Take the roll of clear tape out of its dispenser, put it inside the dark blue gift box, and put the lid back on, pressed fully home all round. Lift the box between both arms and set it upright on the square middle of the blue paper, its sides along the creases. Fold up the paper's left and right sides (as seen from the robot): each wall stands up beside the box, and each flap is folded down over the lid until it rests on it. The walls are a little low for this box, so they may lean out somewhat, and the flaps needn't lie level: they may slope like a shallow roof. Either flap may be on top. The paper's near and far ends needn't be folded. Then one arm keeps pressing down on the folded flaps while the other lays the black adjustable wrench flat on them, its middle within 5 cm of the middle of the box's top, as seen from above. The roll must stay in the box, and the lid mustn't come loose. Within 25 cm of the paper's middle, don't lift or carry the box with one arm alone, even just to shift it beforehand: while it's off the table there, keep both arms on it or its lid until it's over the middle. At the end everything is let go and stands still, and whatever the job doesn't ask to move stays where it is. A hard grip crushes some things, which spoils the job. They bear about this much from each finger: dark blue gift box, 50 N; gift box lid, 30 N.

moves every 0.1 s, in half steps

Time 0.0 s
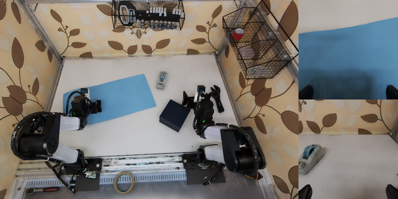C559 R557686371496522598600500504093 L414711370498560580600499503094

R489500509492502501494 L523484489500500490500
R479500519483504503494 L546468477500498483500
R472494529478508504500 L565450468500498476500
R481486526485510504500 L546460474500494480500
R486496522480512503494 L541476468494490478494
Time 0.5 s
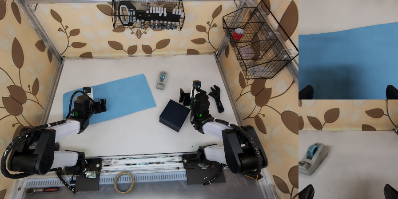C559 R553686375496531595600501504086 L424703366507558581599488500093

R485506521475514504494 L544484463490488476494
R476500530472514504500 L561472460494488471500
R485500521478512504500 L538470475498488479500
R487508518476514502493 L535476476496486478500
R485514517472514502493 L542478473496484475500
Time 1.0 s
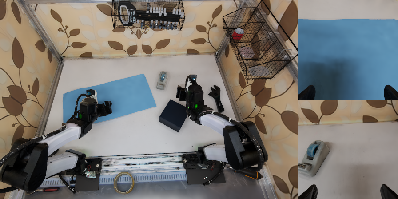C559 R548686380499544590600502500077 L436701359515560578596474502088

R474508526470514503500 L559466469499486470500
R473504527470516503494 L567462469502486467492
R475508524469516502494 L563466471502482467492
R475514521466516503500 L564470472500482466500
R476514520466516503493 L565472475501480464500
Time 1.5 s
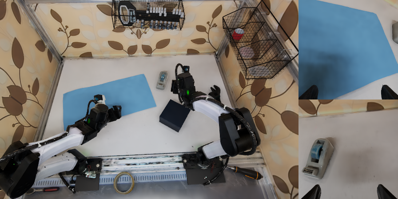C559 R541686386502557582600504495070 L451698351525559576591458503081

R477514518467516501493 L565470478503480462500
R477514515467516501500 L567470479504478461500
R488514506476512500500 L544472494505480469500
R486512505476512500494 L547468497509480467492
R484512508473512500494 L558464495510480463492
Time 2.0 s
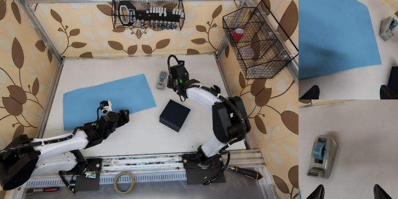C559 R536687391505570571599504488061 L463699343531558575582444509077

R473508520470512501500 L576466483509482460500
R480506510478510499500 L555466495509482467500
R480514503476510500494 L554460500510480463500
R480518500471510499494 L562458496509480460500
R471514513467512501500 L579464483509484457500
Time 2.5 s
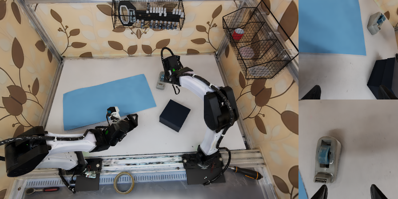C559 R531688398509580560598503482053 L478699336539552576571430511074

R478512504474508501500 L559464493509484464500
R477516498472508502493 L557464497508482461493
R476520495467508501493 L564462494508482459493
R467518508466508503500 L579468483506484457500
R464522506463510500494 L584468477506484455500
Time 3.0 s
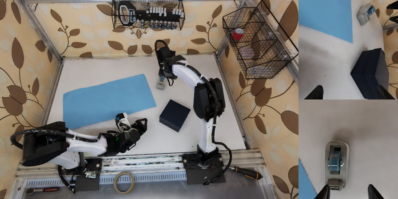C559 R525689405509587548597503477045 L492699330545545577558419513067

R467524498460510501494 L581468480505482452500
R467524494458510500500 L576468481505482452500
R484522478467508498500 L576472481505482452492
R499520464474504496500 L573472481504482454492
R506516457479502495500 L569474483504484456500
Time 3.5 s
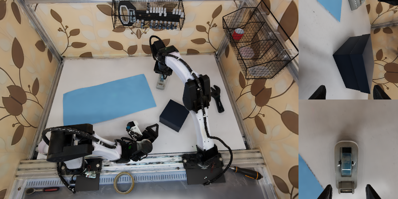C559 R520691408510593535596500473041 L508699323551535579539409515060

R502508470485502497500 L547472492503484465500
R499506477490502497500 L535474496504486471500
R498504482491502499500 L530478497504486474500
R498504486 L532484493505488476500
R499504492 L529486494502490480500
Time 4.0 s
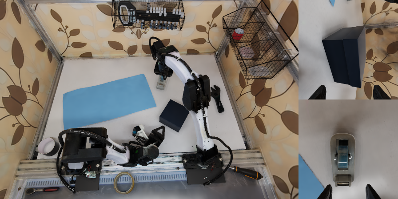C559 R520691405511595531596498472041 L515699320553528580525405516060

R500506497 L522484496503490482500
R500504500 L518482498503490482500
L517486497503492485500
L517490497502492487500
L517488497502492487500
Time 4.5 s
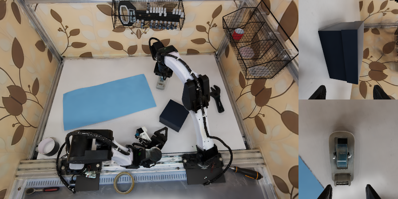C559 R520692405511595529596497472041 L519699319553525581519403517060

L514488498503492490500
L507488500503492490500
L503490502503492492500
L502490504502492494500
L502490504504494495500
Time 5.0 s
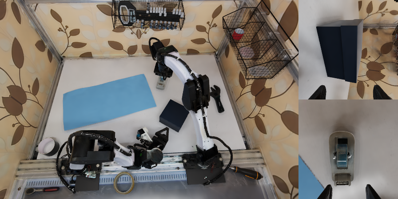C559 R520692405511595529596497472041 L520698318553523581516403517060

L502490504504494495500
L500490503502494497500
L500492503
L502494501
hold
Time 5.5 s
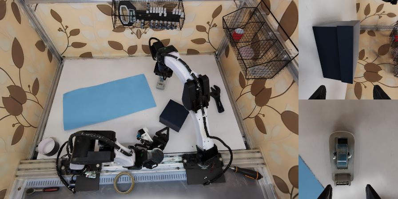C559 R520692405511595529596498472041 L521697319552521583514402516060

hold
hold
hold
R494516515508500499500 L507510517500500500500
R489530529512502497500 L514516535501500498500
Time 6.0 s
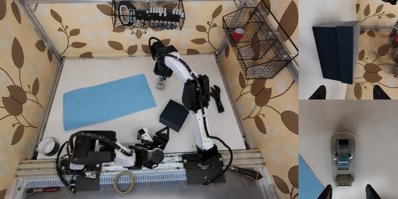C559 R520692405511595530596498472041 L521697319551521583513402516060

R491548533514502495500 L519520548
R498560530510502493500 L521516552502502497500
R508556523506504492500 L526506546502506494500
R510544520505504494500 L530502537502508494500
R513530517504504495500 L529500531501508496495
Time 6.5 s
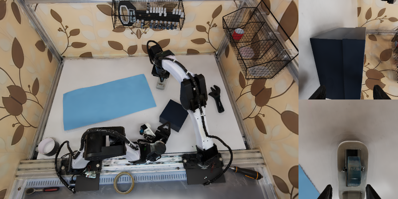C559 R517700410510593536596500472041 L524702328549520585512402516059

R515524511502504494500 L527500527501508496495
R518524506500502493500 L521500522501508498494
R519522504500502493500 L517498517501506498500
R520518502500504493495 L514498515500506500495
R519518501500504493495 L513494512501506498500
